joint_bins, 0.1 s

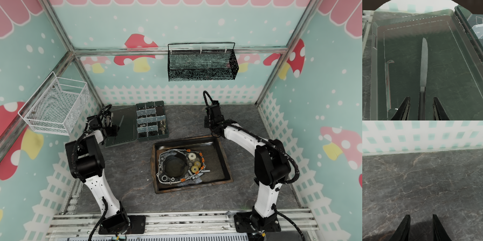R joints 24 112 85 -17 21 20, 506 -142 143, 75 -6 -66, -7 -100 1, 28. L joints 22 122 78 -4 23 16, 513 448 48, 71 -12 -69, -8 -99 9, 28. Camera -86 55 886, 62 -2 -79, -1 -100 1

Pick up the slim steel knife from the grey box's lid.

128 128 128 128 128 128 78 128 129 127 130 128 128 78
